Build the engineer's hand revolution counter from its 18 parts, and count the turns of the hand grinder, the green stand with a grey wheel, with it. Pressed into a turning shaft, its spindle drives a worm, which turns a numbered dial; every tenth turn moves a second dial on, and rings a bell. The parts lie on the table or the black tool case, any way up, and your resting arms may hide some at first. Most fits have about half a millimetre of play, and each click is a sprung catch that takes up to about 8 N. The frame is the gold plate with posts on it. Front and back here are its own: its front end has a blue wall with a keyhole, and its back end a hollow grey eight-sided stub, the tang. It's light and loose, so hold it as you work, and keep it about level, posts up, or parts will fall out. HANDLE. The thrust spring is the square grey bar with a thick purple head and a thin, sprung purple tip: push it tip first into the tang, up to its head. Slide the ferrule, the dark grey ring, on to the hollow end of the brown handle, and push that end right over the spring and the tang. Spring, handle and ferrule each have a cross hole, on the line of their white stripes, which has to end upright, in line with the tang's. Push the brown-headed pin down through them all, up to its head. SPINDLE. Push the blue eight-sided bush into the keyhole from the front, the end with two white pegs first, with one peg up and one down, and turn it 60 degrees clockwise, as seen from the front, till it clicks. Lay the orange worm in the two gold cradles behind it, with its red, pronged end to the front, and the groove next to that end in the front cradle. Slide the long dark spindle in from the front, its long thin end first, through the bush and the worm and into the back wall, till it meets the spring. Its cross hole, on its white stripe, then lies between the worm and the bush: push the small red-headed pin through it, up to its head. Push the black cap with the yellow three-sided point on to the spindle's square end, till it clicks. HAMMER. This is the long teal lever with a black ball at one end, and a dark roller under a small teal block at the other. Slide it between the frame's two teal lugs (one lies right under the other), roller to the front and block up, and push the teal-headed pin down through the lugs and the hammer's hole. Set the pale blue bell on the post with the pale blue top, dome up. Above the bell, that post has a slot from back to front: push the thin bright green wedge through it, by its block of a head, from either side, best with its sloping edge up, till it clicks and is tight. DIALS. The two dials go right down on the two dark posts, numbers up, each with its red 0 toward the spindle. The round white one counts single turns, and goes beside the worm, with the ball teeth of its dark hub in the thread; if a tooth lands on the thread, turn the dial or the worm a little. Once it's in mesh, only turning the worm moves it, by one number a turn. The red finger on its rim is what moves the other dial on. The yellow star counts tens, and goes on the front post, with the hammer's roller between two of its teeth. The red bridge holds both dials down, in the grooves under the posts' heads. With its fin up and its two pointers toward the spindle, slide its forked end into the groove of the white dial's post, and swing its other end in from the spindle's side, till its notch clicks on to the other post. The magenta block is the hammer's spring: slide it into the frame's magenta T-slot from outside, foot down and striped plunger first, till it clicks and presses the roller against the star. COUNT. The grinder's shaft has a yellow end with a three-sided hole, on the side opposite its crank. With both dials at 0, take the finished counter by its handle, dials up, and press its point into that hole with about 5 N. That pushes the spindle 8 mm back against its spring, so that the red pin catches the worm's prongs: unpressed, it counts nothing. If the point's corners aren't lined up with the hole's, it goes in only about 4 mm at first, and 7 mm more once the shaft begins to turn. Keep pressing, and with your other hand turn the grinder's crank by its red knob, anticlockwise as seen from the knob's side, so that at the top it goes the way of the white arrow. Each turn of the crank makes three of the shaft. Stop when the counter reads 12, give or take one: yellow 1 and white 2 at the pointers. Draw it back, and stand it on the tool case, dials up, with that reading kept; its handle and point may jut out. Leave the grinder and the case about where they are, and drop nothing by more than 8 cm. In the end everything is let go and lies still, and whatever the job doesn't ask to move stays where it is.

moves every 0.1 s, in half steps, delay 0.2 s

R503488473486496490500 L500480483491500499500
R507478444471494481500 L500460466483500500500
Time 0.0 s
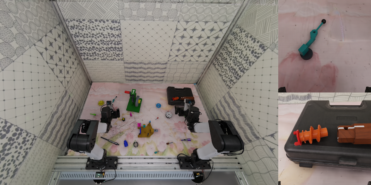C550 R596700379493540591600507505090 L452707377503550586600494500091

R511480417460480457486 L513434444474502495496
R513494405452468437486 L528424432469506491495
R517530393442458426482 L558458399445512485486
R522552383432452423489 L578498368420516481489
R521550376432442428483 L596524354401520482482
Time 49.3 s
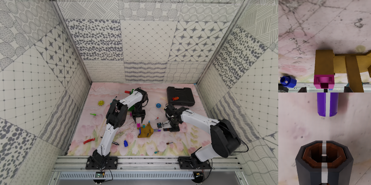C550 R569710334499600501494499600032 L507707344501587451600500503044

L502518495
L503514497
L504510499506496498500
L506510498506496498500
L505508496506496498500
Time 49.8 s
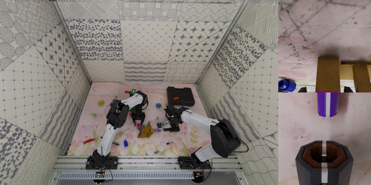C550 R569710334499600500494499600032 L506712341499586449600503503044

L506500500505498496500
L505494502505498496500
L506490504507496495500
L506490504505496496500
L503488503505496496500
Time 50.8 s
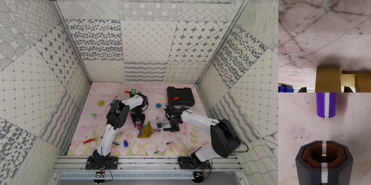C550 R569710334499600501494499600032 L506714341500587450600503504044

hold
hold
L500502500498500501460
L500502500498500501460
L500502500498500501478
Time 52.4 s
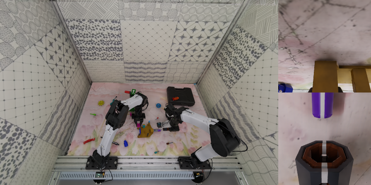C550 R569710335498600502494498600032 L507713341501587451600501505024

R498528488
R496522489
R495522487
R494522485
R495522482496500495490
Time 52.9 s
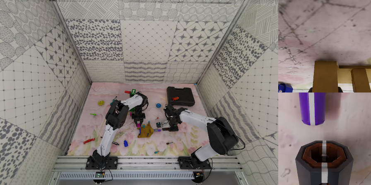C550 R568714336498600503494497600032 L507713341501587451600501505024

R498518484494500496490
R502514484
R503510486
R502508489
R504508488
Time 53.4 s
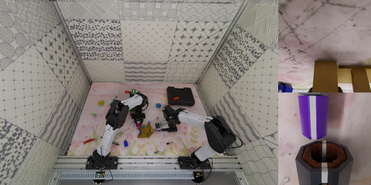C550 R567716336498600502494498600032 L507713341501587451600501505024

R502508489
R504508488
R505506490
R503504492
hold
hold
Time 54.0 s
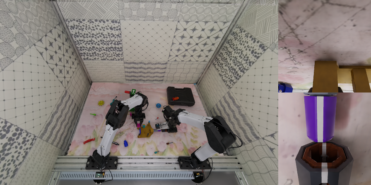C550 R567716335499600501494499600032 L507713341501587451600501505024

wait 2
R497502499
R493504498
R490504497
R489504500
R493502503
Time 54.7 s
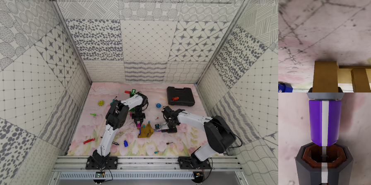C550 R567717334499600500494499600032 L507713341501587451600501505024

R495500504
R498498505
R498498505
R498498505
R498498505
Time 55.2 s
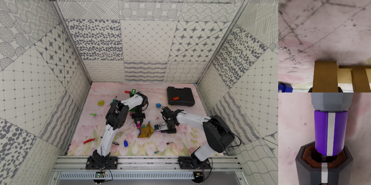C550 R566717334499600500494500600032 L507713341501587451600501505024

R498498505
R498498505
R500498504
R500498504
R500498504
R500498504
R499498503
R499498503
R499498503
R499498503
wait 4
R498500501
R496500501
R496500501
R496500501
R496502500
R497504497
R496502495
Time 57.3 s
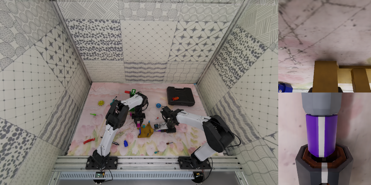C550 R565717335499600501494499600032 L507713341501587451600501505024

R498502494
R498500494
R499498496
R497498499
hold
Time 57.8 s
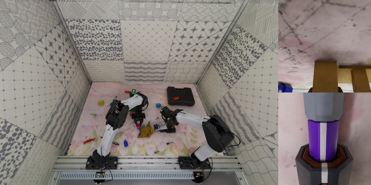C550 R564717334499600501494499600032 L507713341501587451600501505024

hold
R499502498
R497502497
R497502497
hold
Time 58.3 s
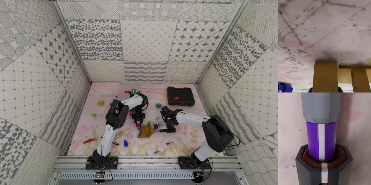C550 R564717335499600501494499600032 L507713341501587451600501505024

hold
hold
hold
R490500497
R481500496
R477500496
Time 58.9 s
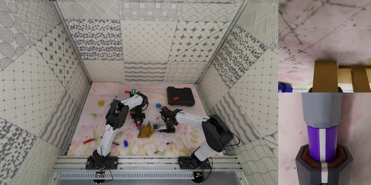C550 R564717334499600501494499600032 L507713341501587451600501505024

R477500496
R480500497
R480500497
R481500496
R480500497
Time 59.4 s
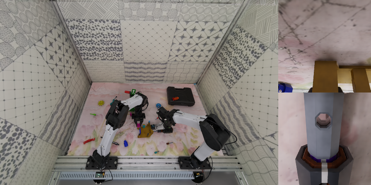C550 R559717334499600501493499600032 L507713341501587451600501505024

R478502498
R476502498
R478502498
R478502498
R478502498
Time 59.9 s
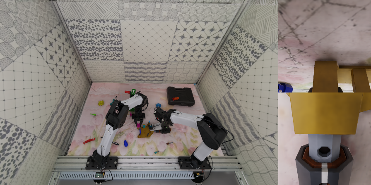C550 R554717334500600501493499600032 L507713341501587451600501505024

R478502498
R475500501500500504490 L508504503501500497490
R474498504501500508490 L514508508504500494490
R472496504501498513490 L521510511505498492490
R464494505502498516490 L528514513507498489490
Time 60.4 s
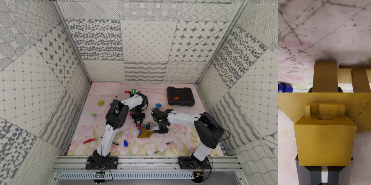C550 R550717333500600501494499600032 L507713341501587451600501505024

R456492508502496521490 L535512514507496485490
R446490510503496525490 L541512517508496482490
R438488511504496528490 L548512518509496479490
R430486514504494533490 L555510520508494476490
R430486514504494533490 L555510520508494476490
R430486514504494533490 L555510520508494476490
R430486514504494533490 L555510520508494476490
R430486514506494532490 L555510520508494476490
R446490510504496526490 L543512518508496482490
R456492508503498520490 L534512515508496486490
R466494506502498516490 L527514513507498489490
R466496506502498516490 L527514513507498489490
R472496504501498513490 L521510511505498492490
R478498504500498511490 L516508509504498494490
R484498502501498508490 L511506507502500495490
R490500502500500506490 L508504505503500497490
R496500500499500503490 L503502503502500499490
R499502498 L500500500
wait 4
R499502498498500501515
R499502498498500501515
R499502498498500501514
hold
hold
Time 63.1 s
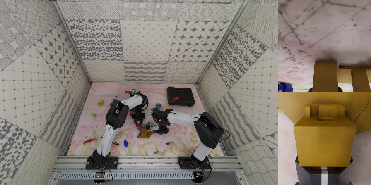C550 R550717333500600501494499600045 L507713341501587451600501505024

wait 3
R507480495499500496500
R512458491498500494500
R516434485498500490500
R520414484501500487500
R527396464506498476494
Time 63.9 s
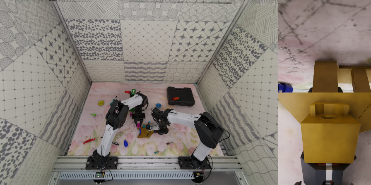C550 R551715332501600498494502600046 L507713341501587451600501505024

R535388446509496467494
R540408425510492458489
R545430416512492453492
R547454433510494458500
R542478448512496463500
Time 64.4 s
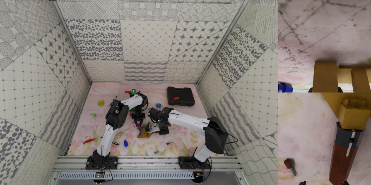C550 R550700324513599501487500599035 L507713341501587451600501505024

R531492464513498472500
R525500476511498479500
R525512476507498480500
R527518481506500481500
R526518484506498483500
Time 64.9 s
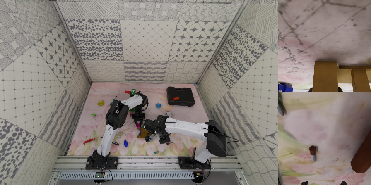C550 R552698313528596506481499598033 L507713341501587451600501505024

R521512492508498486500
R518508495507498489500
R515510499507498489500
R516512496506498487500
R517514494506498487500
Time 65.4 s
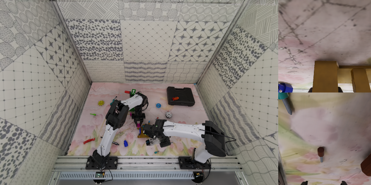C550 R554701310534594507480500598033 L507713341501587451600501505024

R517512494506498487500
R516508498505498490500
R514504503505498492500
R515500505506498493500
R515498505506498493500
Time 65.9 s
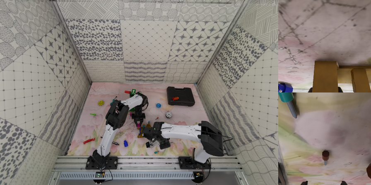C550 R554703308538592507479501598033 L507713341501587451600501505024

R515498505506498493500
R515498505506498493500
R512498504504498494500
R507496502
R504496500
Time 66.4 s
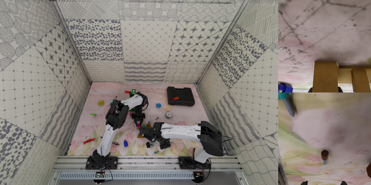C550 R555704308539592509478500598033 L507713341501587451600501505024

R504496499
R504496499
R504498499
hold
hold
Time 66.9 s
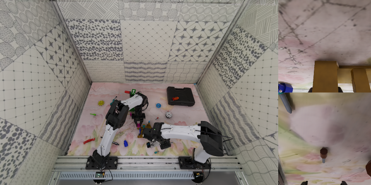C550 R556704308540591510478499597033 L507713341501587451600501505024

hold
R505520502499502503500
R508540503
R506540504
R501542508501500508500
R498542511502500510500
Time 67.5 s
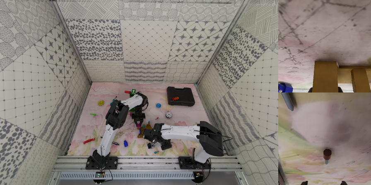C550 R558706308542590509478500597033 L507713341501587451600501505024

R502544512501500508500
R499538513501498508500
R494532513501498508500
R494528513502498506500
R493524511
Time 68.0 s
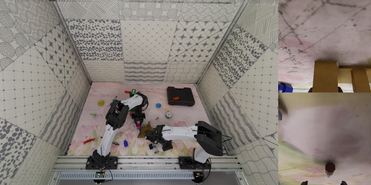C550 R561713308541591509479500598033 L507713341501587451600501505024

R498524511
R500526511
R502526510
R499520509
R497514508
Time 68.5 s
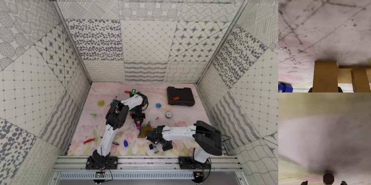C550 R561716308540591509478499598033 L507713341501587451600501505024

R495510508
R495510508
R497510508
R498508505
R499504503
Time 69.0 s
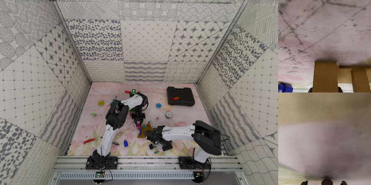C550 R561717309539592510478499598033 L507713341501587451600501505024

hold
hold
R500500500500500500467
R502500499500500500467
R502500499500500500487
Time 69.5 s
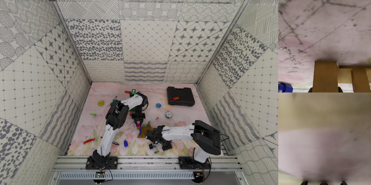C550 R561718310538592510478499597023 L507713341501587451600501505024

R502500499500500500490
R500500500498500501490
R499500498498500501490
hold
hold
hold
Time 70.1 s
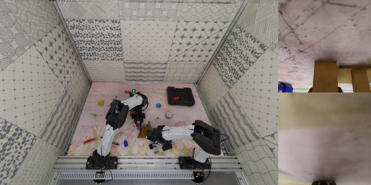C550 R561718310538592510477499597011 L507713341501587451600501505024

hold
R499474496493502505490
R495448493486504509490
R472424506474516538490
R446410521465526565490
R432408535464530586490
R425414535465524595490
R422422532473516598490
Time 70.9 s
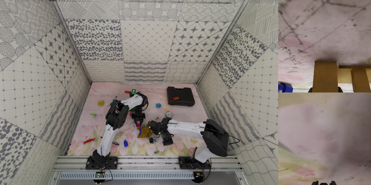C550 R559709314521598496489506599011 L507713341501587451600501505024

R414424539482512605490
R416428543494506603490
R421432541503502597490
R429444533509498586490
R435448531514498580490
